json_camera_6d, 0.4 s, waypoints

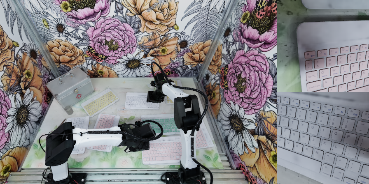R 82 62 1012, -36 42 83, 93 9 36, 39. L 30 296 808, 32 48 81, 94 -22 -24, 41. Camera 877, 0 -65 -76
{"right": {"position": [0.082, 0.062, 1.012], "rotation": [-0.070, -0.904, 0.422, 0.930, 0.094, 0.356], "gripper": 0.039}, "left": {"position": [0.030, 0.296, 0.808], "rotation": [-0.067, -0.847, 0.528, 0.944, -0.225, -0.241], "gripper": 0.041}}

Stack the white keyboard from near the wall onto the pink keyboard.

{"right": {"position": [0.092, 0.056, 1.015], "rotation": [-0.045, -0.907, 0.419, 0.933, 0.112, 0.342], "gripper": 0.040}, "left": {"position": [0.009, 0.250, 0.839], "rotation": [-0.088, -0.881, 0.465, 0.940, -0.229, -0.255], "gripper": 0.040}}
